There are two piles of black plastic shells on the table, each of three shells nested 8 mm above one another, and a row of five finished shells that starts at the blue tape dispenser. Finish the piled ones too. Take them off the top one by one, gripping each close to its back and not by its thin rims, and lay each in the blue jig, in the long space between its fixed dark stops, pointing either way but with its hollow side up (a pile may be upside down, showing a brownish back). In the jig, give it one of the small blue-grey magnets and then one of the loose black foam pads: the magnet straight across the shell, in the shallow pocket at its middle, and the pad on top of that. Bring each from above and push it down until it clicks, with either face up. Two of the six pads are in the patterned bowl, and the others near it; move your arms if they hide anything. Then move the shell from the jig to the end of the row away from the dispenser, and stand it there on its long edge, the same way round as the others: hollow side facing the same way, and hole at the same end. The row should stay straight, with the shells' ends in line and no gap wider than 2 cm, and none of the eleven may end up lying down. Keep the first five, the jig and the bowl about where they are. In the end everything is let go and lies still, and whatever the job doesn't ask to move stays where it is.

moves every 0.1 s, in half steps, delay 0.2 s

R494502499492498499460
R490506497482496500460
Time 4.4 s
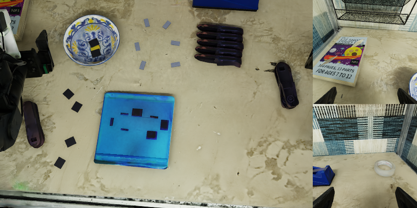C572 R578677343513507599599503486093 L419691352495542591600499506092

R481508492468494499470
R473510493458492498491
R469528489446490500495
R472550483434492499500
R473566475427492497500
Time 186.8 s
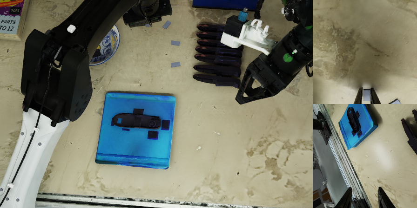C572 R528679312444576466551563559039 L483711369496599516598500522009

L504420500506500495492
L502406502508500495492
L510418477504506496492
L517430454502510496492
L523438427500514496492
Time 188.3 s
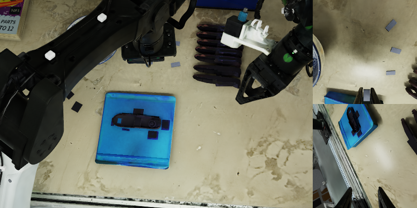C572 R528680312444576466551563559039 L487698340499599511600500506009

L505456449509514489492
L507458453511514489492
L501466450511516489492
L489474429507516491492
L497470448509514489492
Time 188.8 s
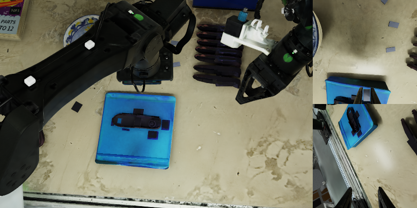C572 R528680312444576466551563559039 L484696327501599511600499499009

L502470460511512487492
L499476466509512489492
L496482464509512489492
L499480466507512491492
L503478474509510489492
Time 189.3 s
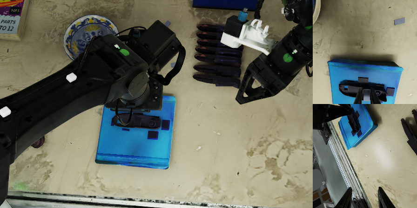C572 R528680312444576466551563559039 L480697314503599510600498492009

L506476481509510489492
L505476487507508491492
L508480497507506491492
L510486501507506491492
L510492503505504493492
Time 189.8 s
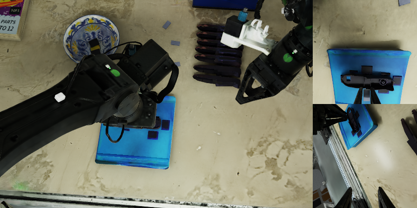C572 R528680312444576466551563559039 L478698308505599511599497489009

L513492505507504493492
L515490507507504491492
L513488505505504493492
L511484505505504493492
L511482505505504493492
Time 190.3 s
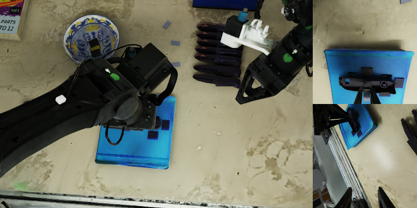C572 R528680312444576466551563559039 L478700308505599511599496488009

L511482505506504495492
L510482503506504495492
L508482503504504496492
L508482503504502496492
L507484505
L507488505
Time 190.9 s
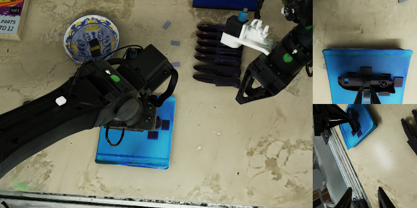C572 R528680312444576466551563559039 L478700308506599512599495487009

L505492506
L504494504
L502496502
hold
hold
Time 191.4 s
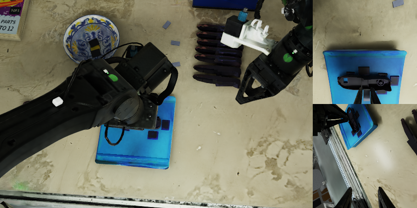C572 R528680312444576466551563559039 L479699308508599513599494487009

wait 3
L496506502
L494512503
L492516505
L490520501
L488524499
L486524497
L486522497
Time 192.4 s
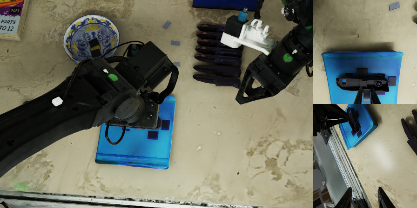C572 R528680312444576466551563559039 L480698309509599514599493486009

L486518497
L486518497
L485520495
L485518495
L488516497
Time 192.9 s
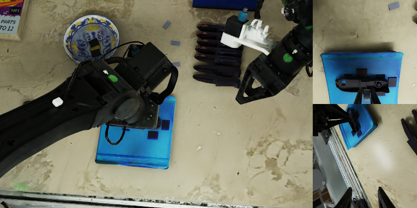C572 R528680312444576466551563559039 L480699309509599514599493485009

L492512499
L496508498
L498508498
L500506498
L500504498
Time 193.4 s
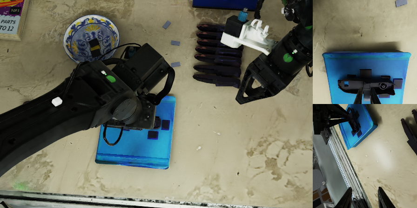C572 R528680312444576466551563559039 L478700309508599513599494486009

L500504498
L500504498
L500504498
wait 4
L502504500
L502510502
L502514502
L504516502502500500492
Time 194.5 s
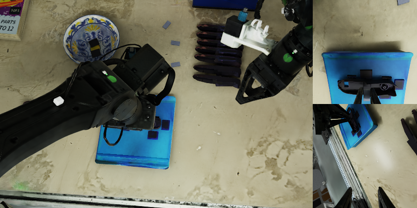C572 R528680312444576466551563559039 L478701309508599512599494486009

L504510502
L504504504
L502500504502500498519
L500500504502500500519
L500500502502500500515
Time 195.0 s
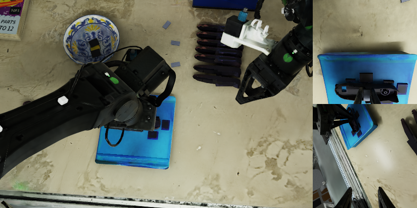C572 R528680312444576466551563559039 L478703309508599512599494486010

hold
hold
hold
L500474504504500498500
L503450508506500495500
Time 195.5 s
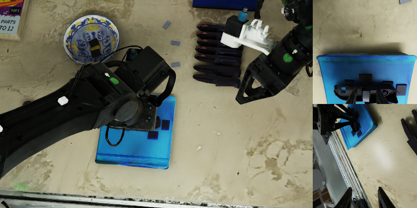C572 R528680312444576466551563559039 L479704309508599513599494486026

L503440508506500495500
L505430510508500495500
L502446502490502497500
L497466492470502503500
L497480488472502503474
L495496486478502502474
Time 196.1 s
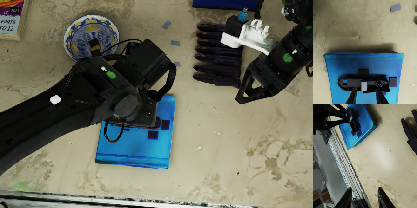C572 R528680312444576466551563559039 L479697310509599512599493486026

L492498481486504501491
L497494488492502499500
L499494494494502499500
L500492496
L500504496
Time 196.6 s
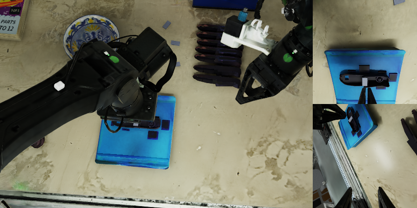C572 R528680312444576466551563559039 L479696309507600503599493486000

L502512500498500500500
L504518502
L502524502
L502526500
L500526498498500500500
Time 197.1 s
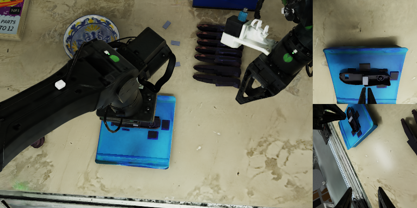C572 R528680312444576466551563559039 L478697308507600501599493485000

L500528498
L502526498
L500520498
L500514498
L500510500
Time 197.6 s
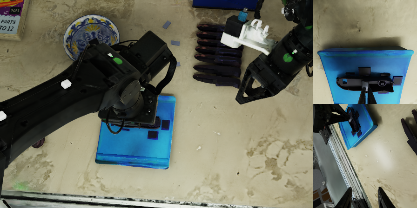C572 R528680312444576466551563559039 L479701308507600500599494485000

L500510498
L498510498
L498510498
L498508498
L500504500
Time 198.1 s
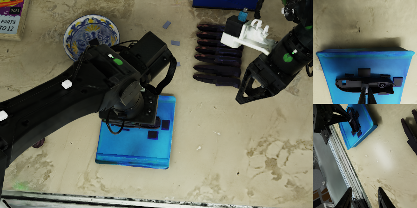C572 R528680312444576466551563559039 L479701308507600500599493485000

hold
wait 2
L500506500
L500510498
L500514498
L502514500
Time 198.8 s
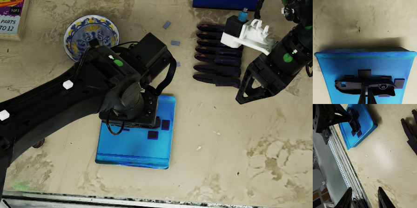C572 R528680312444576466551563559039 L479702308507600500599493485000

L502514498498500502500
L500516496
L497518492496500504500
L495520490497500506500
L495524488495500507500
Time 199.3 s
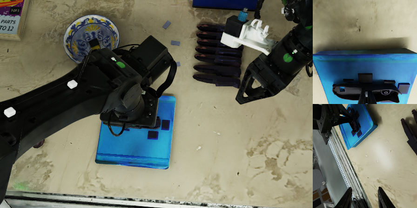C572 R528680312444576466551563559039 L478705308506600500599494485000

L493530489493500507500
L493530489493500507500
L493528489493500507500
L493528487493500507500
L493528487493500509500
L493528487493500509500
L493528489493500509500
L493528489493500507500
L493528489493500507500
L502500498500500500500
L509470509508500495500
L507460507508500495500
L507452507506500495500
L505438508506500495500
L505424508507498493500
L492430525506492495534
L476442539504486500534
L462452560502480502522
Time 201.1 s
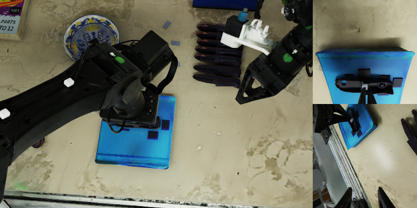C572 R528680312444576466551563559039 L479699309507600500599493486012

L453458567500476504500
L454466565499478506500
L454472563497480508500
L454474563497480508500
L454474563497480508500
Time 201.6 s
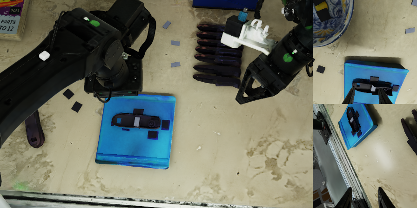C572 R528680312444576466551563559039 L472693321507600502600493501034

L452472565499478508500
L451472567499478510500
L450474565499478510500
L454480561499478510500
L457486549497480508500
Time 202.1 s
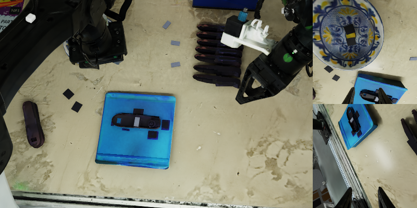C572 R528680312444576466551563559039 L464689336505600501599495516034

L464490538497482508500
L469490531497484508500
L473490527499486508500
L478490522501488506500
L482490516501490506500
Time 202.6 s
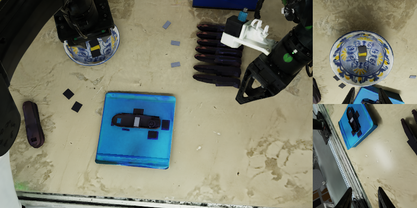C572 R528680312444576466551563559039 L458689347503600500596497527034

L485496510501494506500
L488502505501496506500
L492508503501496506500
L492512503501496506500
L492514503501496506500
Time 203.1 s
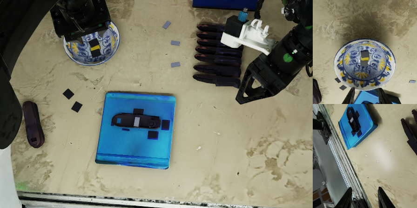C572 R528680312444576466551563559039 L456689348502600500596498530034

L492512503501496506500
L492508503500496504500
L492504503
L492504501
L492502501501496506500
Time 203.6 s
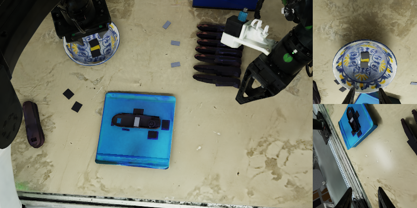C572 R528680312444576466551563559039 L456690349502600500595498530034

L492502501500496504500
L492502501
L494502501
L496500500
hold
hold
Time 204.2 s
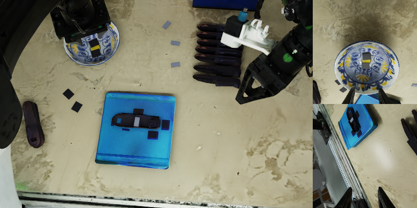C572 R528680312444576466551563559039 L455691349501600500595499531034

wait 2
L500528502
L500552502500502500500
L500554502
L501550508
L504540516
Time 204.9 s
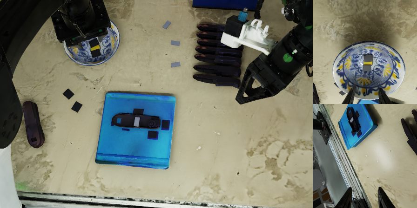C572 R528680312444576466551563559039 L455695348500600499595501531034

L503538514506502499500
L503536512
L503530510
L503524508
L503520508
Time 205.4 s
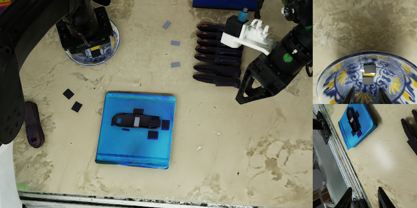C572 R528680312444576466551563559039 L455703348499600499595501532034

L502520504
L502520504
L502520502
L502514504
L502508502
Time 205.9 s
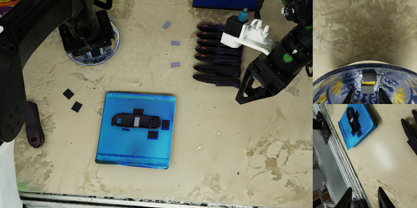C572 R528680312444576466551563559039 L455707349499600500595501532034

L502504502
hold
hold
hold
L500504500
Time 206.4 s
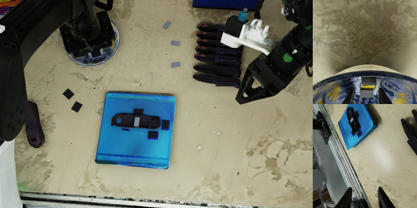C572 R528680312444576466551563559039 L455708349500600500595500531034

L500506500
L500506500
L500506500
L500506500
L500506500
L500506500
L500506500
L500506498
L500506498
L500506498498502500466
L500506496498502500466
L502506498498502500483
L502506498498502500483
L502506498498502500483
L502462502502500498490
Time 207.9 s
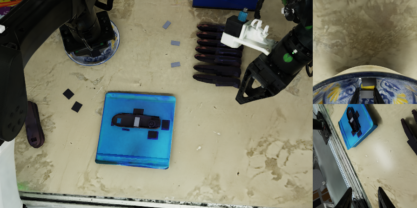C572 R528680312444576466551563559039 L455708350499600501595500531018

L505418506504500498490
L502374504
L502336502506500497490
L511364473504508496490
L520400440500514496490
L531438412496520496490
L545460405496526496490
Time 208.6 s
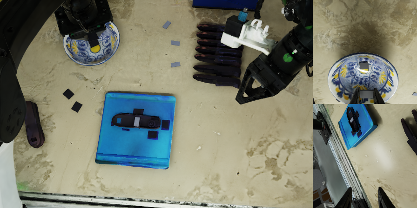C572 R528680312444576466551563559039 L456693351500600503595499530018

L551470408499528494490
L552472418503526492490
L553474426507524487490
L555476432509524487490
L557478432509524485490
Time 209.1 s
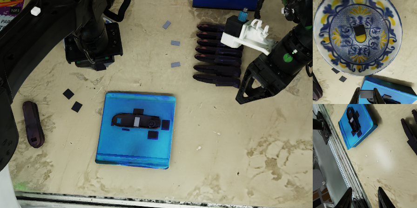C572 R528680312444576466551563559039 L462693333498600496599503514018

L559480432509524485490
L558480436509524485490
L554480440509522485490
L549480451509518485490
L542478458507514485490
